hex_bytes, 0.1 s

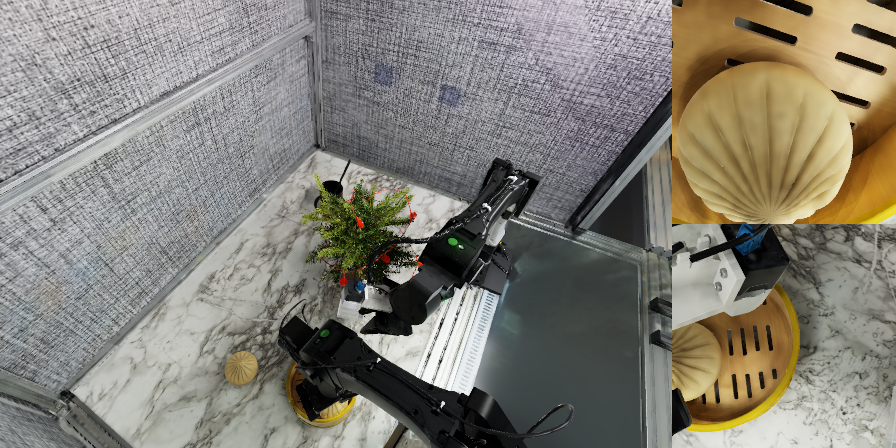R 60 644 299, -64 77 -2, -1 1 100, 39. L -3 759 186, 4 100 -4, 87 -2 48, 86. Camera 864, 0 75 66, 100 0 0

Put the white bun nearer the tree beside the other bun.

8008008008008008009628048008738038097FC17B
